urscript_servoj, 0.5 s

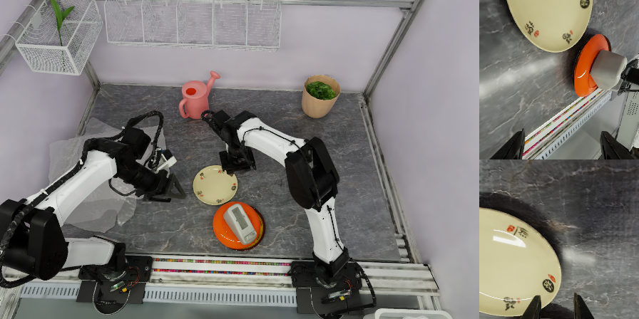R joints 42 120 98 -67 -1 27, 300 -31 63, 0 2 -100, 25 -97 -2, 28. L joints -15 72 51 -63 39 -8, 174 145 128, -11 -63 -77, -12 -76 64, 66. Camera -184 -35 901, 54 -1 -84, 3 -100 3
servoj([0.7341, 2.0932, 1.7104, -1.1713, -0.0168, 0.4702]) # right
rq_move(177) # right
servoj([-0.2679, 1.2610, 0.8856, -1.0999, 0.6814, -0.1388]) # left
rq_move(74) # left

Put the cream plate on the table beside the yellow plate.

servoj([0.7362, 2.1359, 1.6185, -1.0559, -0.0263, 0.4667]) # right
rq_move(179) # right
